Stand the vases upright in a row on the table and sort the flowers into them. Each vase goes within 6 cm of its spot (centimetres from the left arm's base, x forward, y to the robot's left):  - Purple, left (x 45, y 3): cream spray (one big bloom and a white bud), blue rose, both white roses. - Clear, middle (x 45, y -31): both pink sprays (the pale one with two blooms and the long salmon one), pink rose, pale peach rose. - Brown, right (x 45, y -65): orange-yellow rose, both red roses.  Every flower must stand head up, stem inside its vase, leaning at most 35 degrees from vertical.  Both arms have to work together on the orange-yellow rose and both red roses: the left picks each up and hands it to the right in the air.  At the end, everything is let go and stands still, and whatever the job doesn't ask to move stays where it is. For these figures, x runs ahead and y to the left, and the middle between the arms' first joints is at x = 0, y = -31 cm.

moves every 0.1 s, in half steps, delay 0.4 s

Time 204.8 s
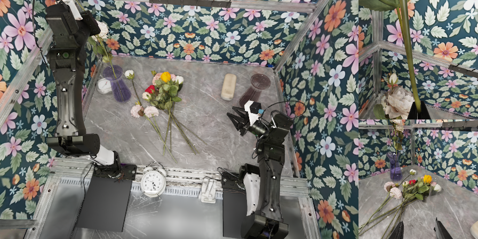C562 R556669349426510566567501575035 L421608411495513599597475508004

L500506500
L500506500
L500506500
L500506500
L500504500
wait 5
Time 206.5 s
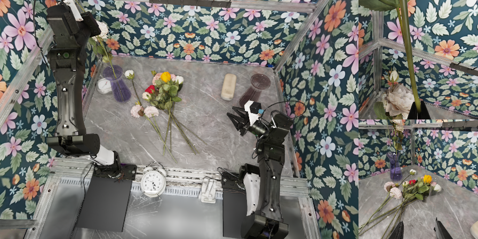C562 R556669349426510566567501575035 L421612412495517598596475509004

L492530501514500505497
L488540503512502503497
L486546505510502501497
L485552509508502499497
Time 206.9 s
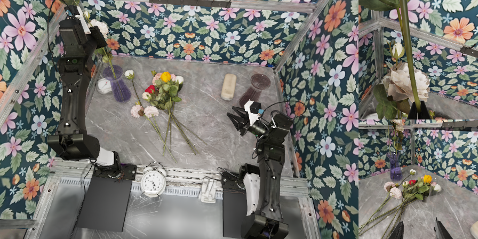C562 R556669349426510566567501575035 L420629414495524597597476511004

L487550511510502497497
L487548513512504497497
L487552511512504495497
L489554511512504495497
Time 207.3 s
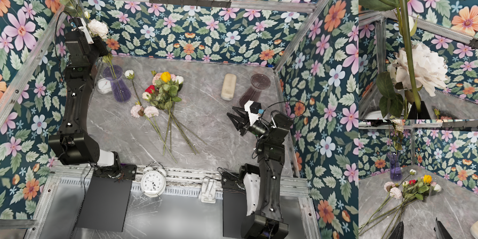C562 R556669349426510566567501575035 L417641415494525596596476513004

L491554513510504495497
L493560513510504495497
L493566513508502495497
L495558510508502495497
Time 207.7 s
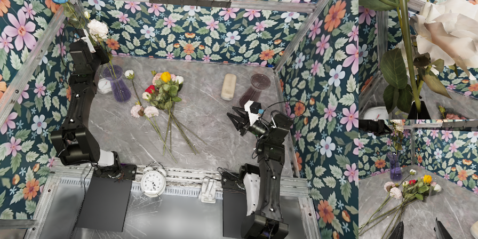C562 R556669349426510566567501575035 L414654416494526596596473513004

L499550508508502497497
L500540506510502499497
L500530504508502499497
L502524502506502500497
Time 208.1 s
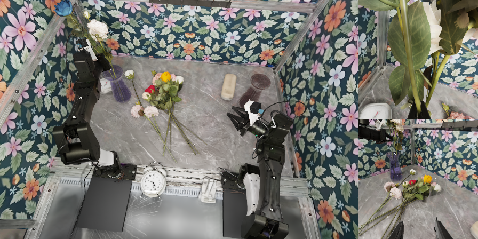C562 R556669349426510566567501575035 L413666417495527596595471513004

L502510502506502500497
L502506500506502502497
L502504500506502502528
L502508500504502500528
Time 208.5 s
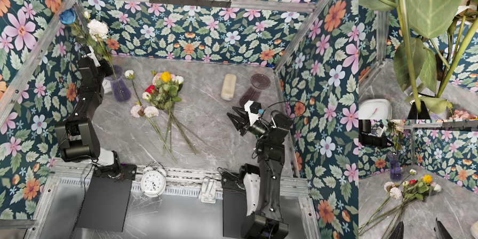C562 R556669349426510566567501575035 L413672418495526596594470513004

L502508500502502500519
L502510500
L502510500
L500508500
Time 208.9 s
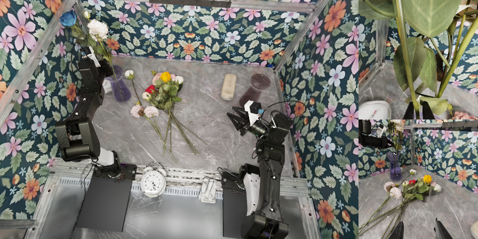C562 R556669349426510566567501575035 L413671418495524597595470512030

L501504484
L502500468
L516496443494500500495
L531480424490498501495
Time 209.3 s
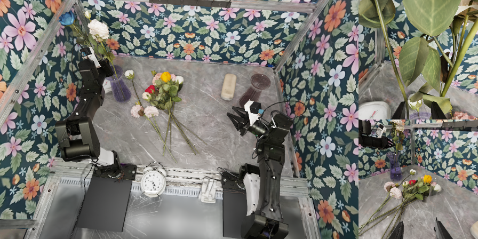C562 R556669349426510566567501575035 L413672418496523597595470511030

L533478431490498501500
L546500437478496498500
L556532440464494497500
L556546442458492495500
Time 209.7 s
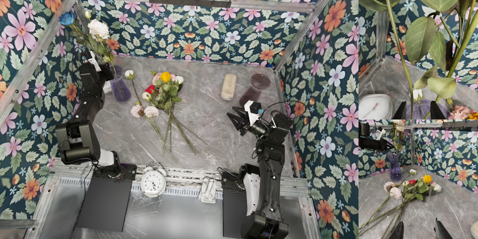C562 R556669349426510566567501575035 L414673412496525597594469512026

L554540436458490497500
L547528432460486497500
L549524430460486499500
L545526427460484499500
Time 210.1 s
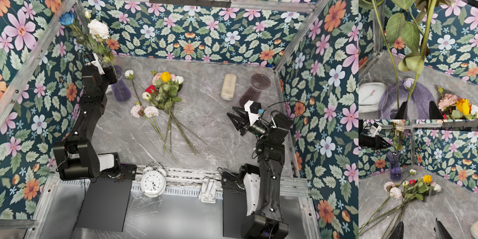C562 R556669349426510566567501575035 L424673403499535594594469512026

L541534425460482499500
L538538421460482501500
L519526436468484502500
L516526439470484502500
